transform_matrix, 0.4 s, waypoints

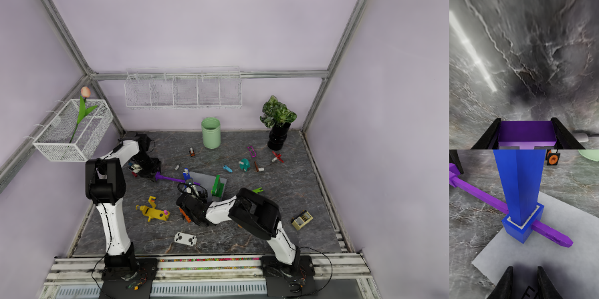R 303 90 25, 77 28 -57, 34 -94 -1, 29. L 405 283 31, -7 -20 -98, 97 -23 -2, 50. Camera -117 -55 878, 63 -1 -77, -2 -100 0
right matrix: 0.538 0.341 0.771 0.303 0.189 -0.940 0.284 0.090 0.822 -0.007 -0.570 0.025; gripper: 0.029
left matrix: 0.225 0.972 -0.066 0.405 0.952 -0.234 -0.199 0.283 -0.209 -0.018 -0.978 0.031; gripper: 0.050

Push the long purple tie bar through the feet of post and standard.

right matrix: 0.558 0.349 0.753 0.299 0.229 -0.937 0.265 0.083 0.798 0.025 -0.602 0.012; gripper: 0.027
left matrix: 0.228 0.972 -0.064 0.397 0.935 -0.237 -0.263 0.238 -0.271 0.000 -0.963 0.034; gripper: 0.039
